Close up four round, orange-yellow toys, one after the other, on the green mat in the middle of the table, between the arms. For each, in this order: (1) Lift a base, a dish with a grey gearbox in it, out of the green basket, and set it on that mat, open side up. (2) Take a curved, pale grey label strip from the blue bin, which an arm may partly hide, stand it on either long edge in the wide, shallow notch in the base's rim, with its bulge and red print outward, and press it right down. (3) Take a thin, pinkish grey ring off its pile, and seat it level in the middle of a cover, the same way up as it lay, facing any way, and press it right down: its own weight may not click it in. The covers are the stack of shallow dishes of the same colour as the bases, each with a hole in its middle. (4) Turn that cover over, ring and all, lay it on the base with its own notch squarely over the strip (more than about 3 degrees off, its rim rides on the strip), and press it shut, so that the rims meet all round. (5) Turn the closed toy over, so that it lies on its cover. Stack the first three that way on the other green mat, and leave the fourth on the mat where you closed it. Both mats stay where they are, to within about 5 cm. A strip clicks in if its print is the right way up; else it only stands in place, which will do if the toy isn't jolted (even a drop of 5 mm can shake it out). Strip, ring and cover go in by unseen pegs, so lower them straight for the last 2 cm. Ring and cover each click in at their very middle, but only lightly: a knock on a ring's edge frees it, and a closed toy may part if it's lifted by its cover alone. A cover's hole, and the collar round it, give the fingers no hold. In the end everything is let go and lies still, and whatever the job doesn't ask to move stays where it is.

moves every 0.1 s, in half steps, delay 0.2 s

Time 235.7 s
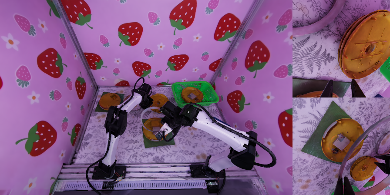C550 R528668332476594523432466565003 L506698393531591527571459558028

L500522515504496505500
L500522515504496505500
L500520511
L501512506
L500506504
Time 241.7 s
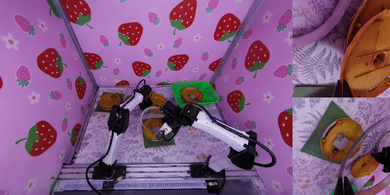C550 R528667333475594524432466565003 L503704390524596516586471543002

L467388438513558484498
L473392433514558483498
L488404422514558481498
L498412414514558481498
L507426440513544484498
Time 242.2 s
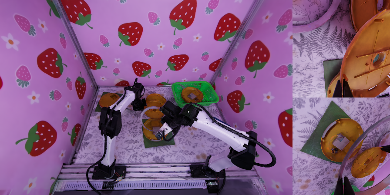C550 R528667333475594524432466565003 L494692378532595504594468514002

L511434441512538482498
L515440435512536482498
L516446441512530482498
L511438445514522483498
L511438454514516483498
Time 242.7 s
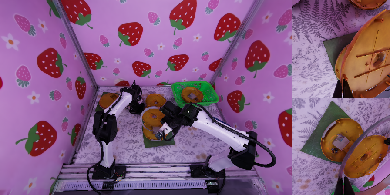C550 R528667333475594524432466565003 L491687364535593495593464492002

L507442456513512486498
L511446469513510486498
L510450474513506486498
L508454477512504486498
L508454477512504486498
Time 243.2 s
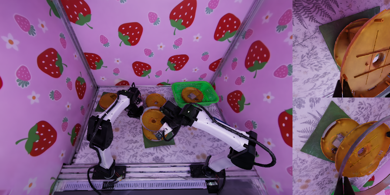C550 R528667333475594524432466565003 L490684356536593493591463484002

L507452482512504486498
L507452482512504486498
L507454482512502486498
L507456482512502486498
L509456485512502486498
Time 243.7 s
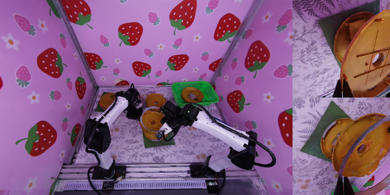C550 R528667333475594524432466565003 L489682352537593493591463483002

L511458491512502486498
L513462494510502487498
L514464496510502487498
L514464498510502487498
L514464498510502487498
